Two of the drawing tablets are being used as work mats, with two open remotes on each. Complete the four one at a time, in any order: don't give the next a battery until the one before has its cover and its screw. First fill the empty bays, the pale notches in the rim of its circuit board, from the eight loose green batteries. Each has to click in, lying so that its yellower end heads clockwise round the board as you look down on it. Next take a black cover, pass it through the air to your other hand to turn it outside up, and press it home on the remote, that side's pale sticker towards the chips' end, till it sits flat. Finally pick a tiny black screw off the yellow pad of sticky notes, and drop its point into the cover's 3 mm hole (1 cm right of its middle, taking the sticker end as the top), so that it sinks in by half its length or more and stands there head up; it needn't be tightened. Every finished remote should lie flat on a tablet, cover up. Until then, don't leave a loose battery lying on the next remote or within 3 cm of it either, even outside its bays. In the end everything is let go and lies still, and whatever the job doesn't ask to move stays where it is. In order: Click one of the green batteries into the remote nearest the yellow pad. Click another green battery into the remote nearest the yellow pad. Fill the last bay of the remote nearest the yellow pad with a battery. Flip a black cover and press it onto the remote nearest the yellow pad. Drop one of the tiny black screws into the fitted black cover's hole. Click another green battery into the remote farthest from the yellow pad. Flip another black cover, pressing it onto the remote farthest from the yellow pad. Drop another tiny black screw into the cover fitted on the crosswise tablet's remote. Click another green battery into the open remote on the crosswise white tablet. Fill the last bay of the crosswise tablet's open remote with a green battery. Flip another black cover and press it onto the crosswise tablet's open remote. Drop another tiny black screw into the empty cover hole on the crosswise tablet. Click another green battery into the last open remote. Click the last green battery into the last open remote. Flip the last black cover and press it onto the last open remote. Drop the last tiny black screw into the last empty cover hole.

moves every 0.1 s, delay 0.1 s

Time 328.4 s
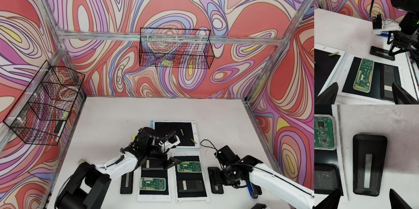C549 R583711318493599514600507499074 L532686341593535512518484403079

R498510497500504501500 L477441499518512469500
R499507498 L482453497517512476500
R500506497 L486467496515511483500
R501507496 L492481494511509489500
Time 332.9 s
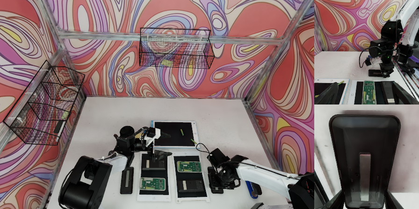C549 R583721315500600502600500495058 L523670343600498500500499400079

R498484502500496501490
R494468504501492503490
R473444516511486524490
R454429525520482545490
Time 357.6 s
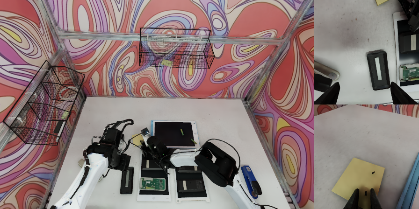C549 R490718376447547570581504559019 L464696332504596526599500484074

R499498501
R499498501
R499498501
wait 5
R501504500500500499492
R502508499499500499492
R502511499499500498500
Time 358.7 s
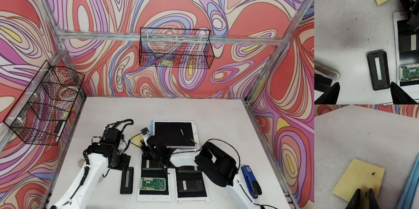C549 R490718376446547570581504559013 L464696332504596526599500484074

R503511498498500497500
R503510498
R503510498
R503510497498500498489
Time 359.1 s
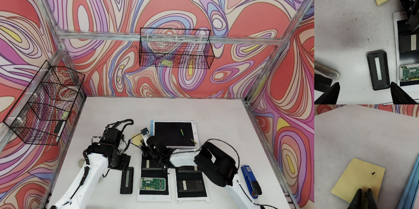C549 R490718376447547570581504559011 L464696332504596526599500484074

R503510497498500498489
R503510497
R503510497
R503510497
R501498499500499500499
R499485501502499502499
R498475501503500504499
R497466502504499505499
R499460501502499501499
R502455499499499498499
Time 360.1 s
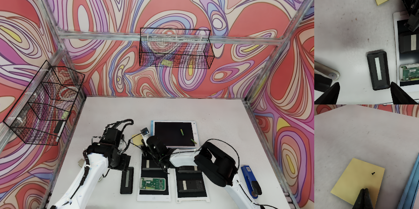C549 R490718376447548570581504559002 L464696332504596526599500484074

R511450493494498492499
R518445489491498488499
R528446483488497485499
R536453477485496482499
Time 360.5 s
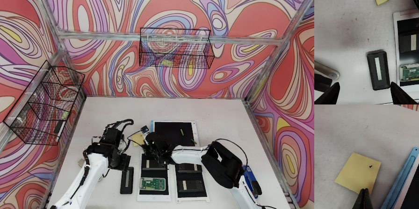C549 R494713373453560565581500559002 L464696332504596526599500484074

R548467471482496479499
R556478466479496476499
R563484459475495475499
R568485454473495475499
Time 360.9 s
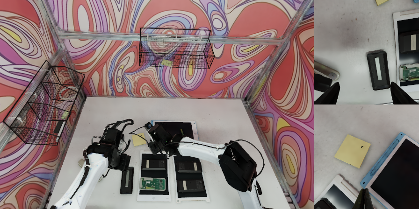C549 R506707366467580550579495561002 L464696332504596526599500484074

R573486450471495476499
R576487447469495477499
R576491446468496479499
R576494446468497480499
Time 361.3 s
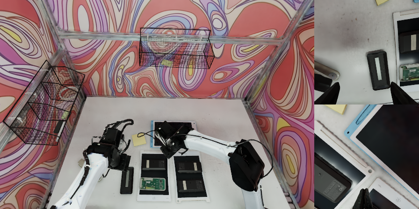C549 R527709354490597523577493564002 L464696332504596526599500484074

R565497451473498485499
R556499455478498489499
R538500464486498494499
R523498475493498499499
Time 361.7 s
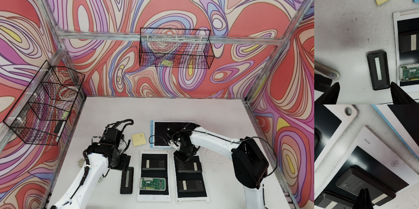C549 R546713343508600497577496564002 L464696332504596526599500484074

R511496486497498501499
R505495492498498502499
R500492496500498503499
R500492496500498503499
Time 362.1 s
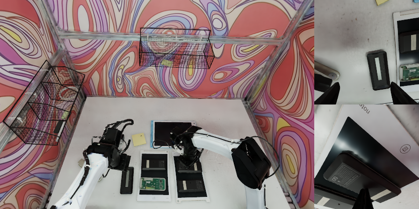C549 R550716339511599491577497564002 L464696332504596526599500484074

R501491495500498502499
R502491495
R502491495
R503491495
R502491496
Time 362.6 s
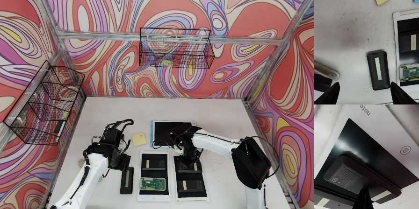C549 R550716339511599492576497565002 L464696332504596526599500484074

R501491497
R500493498
R501497498
R502500498
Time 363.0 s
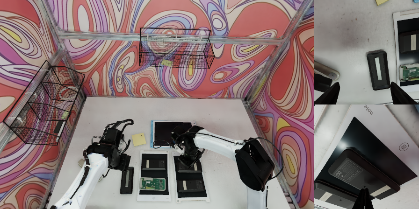C549 R550714338508599492576499565002 L464696332504596526599500484074

hold
hold
hold
hold
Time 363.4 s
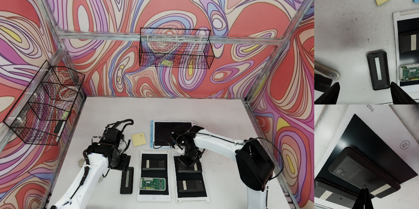C549 R551714338509599492575499566002 L464696332504596526599500484074

R500504499498498500499
R501507499497496499499
R501509498497496498499
R502511498497497498499
R502512498497498497499
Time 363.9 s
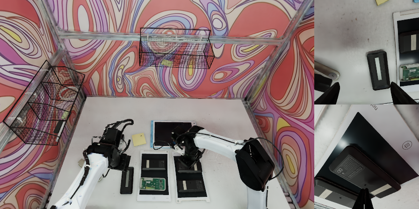C549 R551714337509599491574500568002 L464696332504596526599500484074

R502514498497499497499
R502515498496500497499
R503515498496500496499
R502514498497500497499
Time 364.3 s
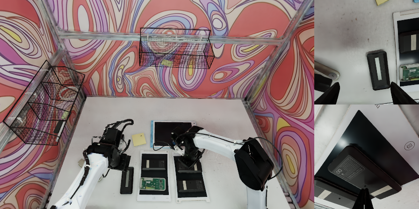C549 R551715337510599490573500568002 L464696332504596526599500484074

R502511499497500497499
R501510499498500498499
R501510499
R501510499
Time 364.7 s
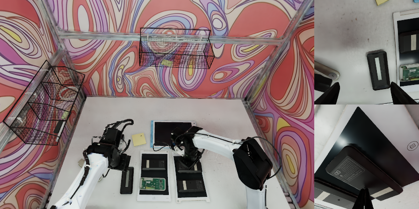C549 R551716337510599489573500568002 L464696332504596526599500484074

R501508500
R500505500
R500503501
R500503501
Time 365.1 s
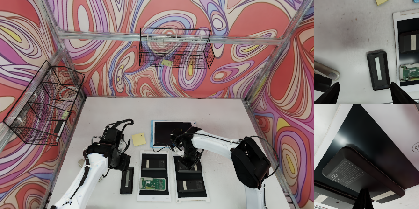C549 R551717337512599488573500568002 L464696332504596526599500484074

R500503501
R500503501
R500502501
R500502501
R499495502502500501499
R498487503503500503499
R497483503504500504499
R496480504505500505499
R496482505505501504499
R497485505504503503499
R497488505504504503499
R497489505503505502499
R497489505503504502499
R497489505503503502499
R496489505503503502499
R496489505503503503499
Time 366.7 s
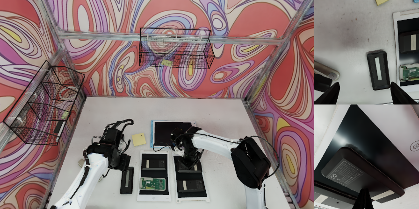C549 R551717337512599488574500567002 L464696332504596526599500484074

R496489505503502503499
R497490504503502502499
R497490503503501502499
R498491502502501502499
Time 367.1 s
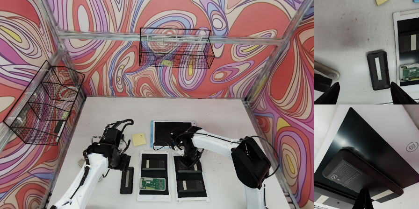C549 R551717338511599489575499566002 L464696332504596526599500484074

R499493501
R499495501
hold
hold
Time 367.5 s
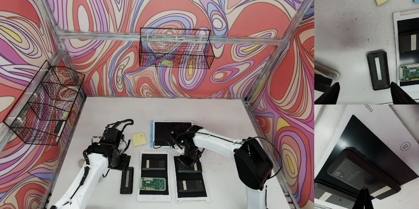C549 R551714338509599491576499565002 L464696332504596526599500484074

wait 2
R501503499500502499499
R501506498499504498499
R502507498499504498499
R502509498498503498499
R502510497498501497499
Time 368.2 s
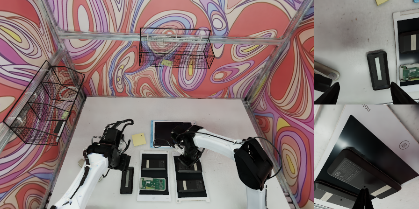C549 R551714338509599490578499563002 L464696332504596526599500484074

R502512497497501497499
R503513497497500497499
R503515497496500496499
R503515496496500496499
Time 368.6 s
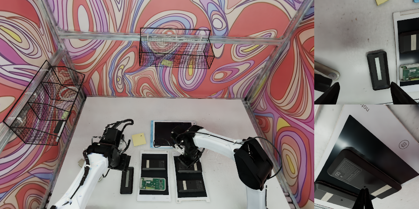C549 R551714338509599490578499562002 L464696332504596526599500484074

R503514496497500496499
R503512497497500497499
R503512497497500497499
R503512497497500497499
R503512497497500497499
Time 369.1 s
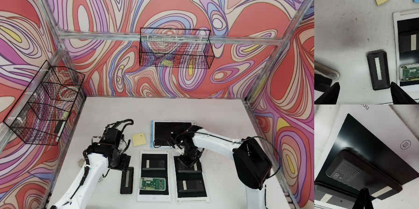C549 R551715338510599489578499562002 L464696332504596526599500484074

R502510497498500498499
R502507498
R501503499
R501503499
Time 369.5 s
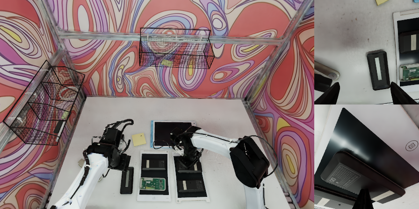C549 R551717337512599488578499562002 L464696332504596526599500484074

R501503499
R501502499
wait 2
R500501500500500500514
R500500500500500500510
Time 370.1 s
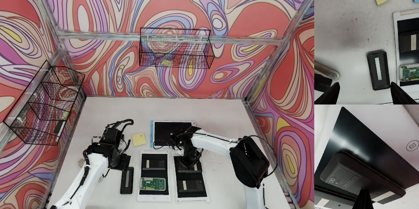C549 R551718337512599487578499562004 L464696332504596526599500484074

R500499500500500500506
hold
R500497500
R500495500501500501500
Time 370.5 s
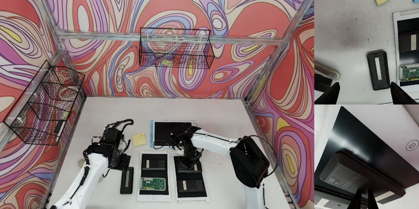C549 R551718337512599487578499562012 L464696332504596526599500484074

R500490500502500502500
R500485500503500503500
R500479500505500505500
R498473502506500506500
R496474503506500506500
R495478505505500505500
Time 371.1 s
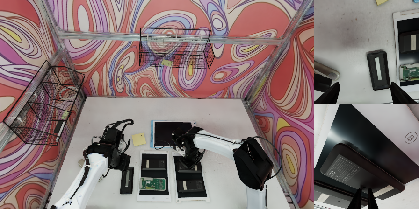C549 R552715336510599489579499562012 L464696332504596526599500484074

R497485503504500503500
R497487503503500503500
R497487503503500503500
R498487503503500503500
R497488502503500503500
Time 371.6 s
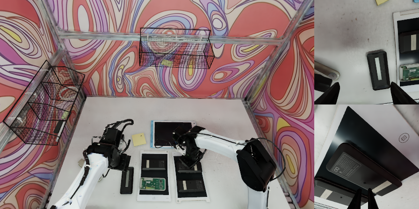C549 R552713337509599491579499562012 L464696332504596526599500484074

R498491502
R499496501
hold
hold
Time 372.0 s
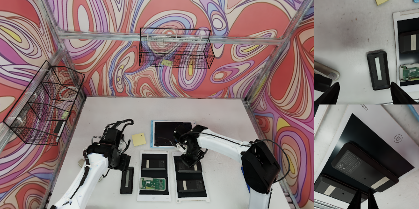C549 R551711337506600493579499562012 L464696332504596526599500484074

hold
R499495500501499501500
R499491500502499502500
R503485514503499503514
R508482528504498503514
R514485552506499504508
R518491568506500503500
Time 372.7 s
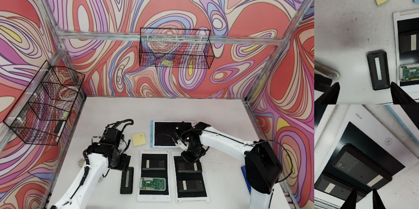C549 R552706342503600497579500561025 L464696332504596526599500484074

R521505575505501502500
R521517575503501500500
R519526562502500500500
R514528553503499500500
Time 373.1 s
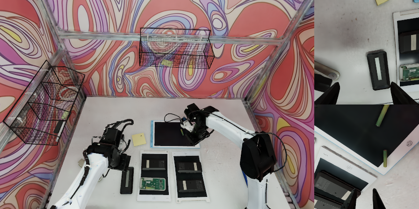C549 R559704367498600505583499555025 L464696332504596526599500484075

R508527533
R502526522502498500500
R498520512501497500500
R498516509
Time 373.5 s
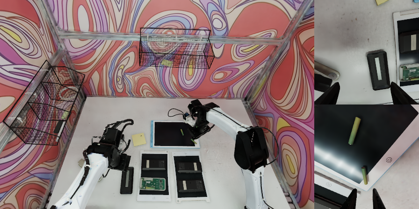C549 R563710377498600506584499554025 L464696332504596526599500484075

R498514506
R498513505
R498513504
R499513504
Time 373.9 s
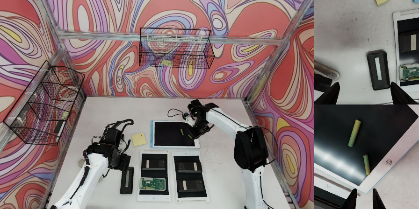C549 R563710377497600507584499555025 L464696332504596526599500484075

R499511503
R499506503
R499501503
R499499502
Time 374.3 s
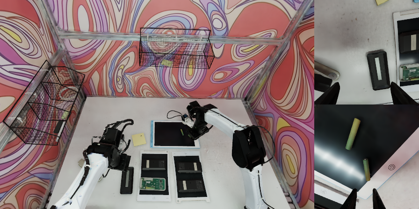C549 R563714378498600506583499556025 L464696332504596526599500484075

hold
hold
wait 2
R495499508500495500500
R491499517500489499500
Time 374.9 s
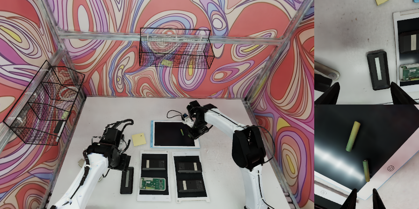C549 R563713379497600507583498556025 L464696332504596526599500484075

R490500518500488499500
R494502509498490498500
R500503497496494498500
R502502494496496498500
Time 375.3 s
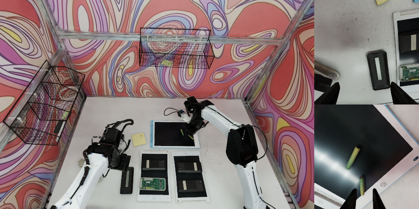C549 R559713386496599510577497563025 L464696332504596526599500484075

R502501493497498499500
R502501494
R501501495
R501501495
